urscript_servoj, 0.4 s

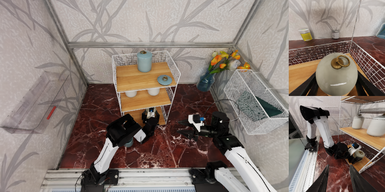R joints 8 43 30 -16 -63 -25, 189 -124 250, 27 94 -21, 96 -27 0, 48. L joints -50 127 51 60 -43 -10, 401 8 67, 97 -10 -21, -10 -99 -1, 74. Camera -118 66 880, 63 -1 -77, -1 -100 1
servoj([0.1328, 0.7516, 0.5321, -0.2772, -1.1034, -0.4442]) # right
rq_move(125) # right
servoj([-0.8710, 2.2102, 0.8916, 1.0502, -0.7464, -0.1686]) # left
rq_move(55) # left

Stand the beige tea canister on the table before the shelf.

servoj([0.1685, 0.7625, 0.5210, -0.2345, -1.0728, -0.4149]) # right
servoj([-0.9513, 2.0503, 0.7490, 1.0200, -0.8273, -0.1947]) # left
rq_move(89) # left
